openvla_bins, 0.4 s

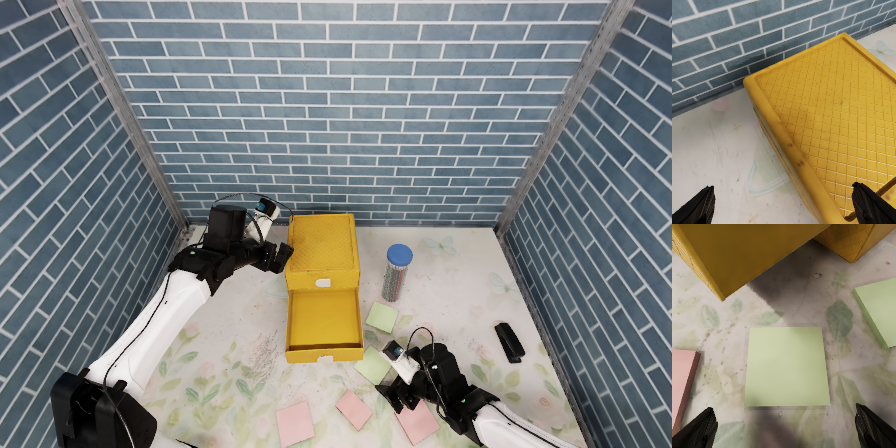R 136 370 805, -56 12 82, 64 -56 52, 93. L -152 50 789, 37 -8 92, 88 35 -32, 93. Camera 888, 0 -68 -73

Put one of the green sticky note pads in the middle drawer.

123 130 141 129 129 130 255 128 128 128 128 128 128 255
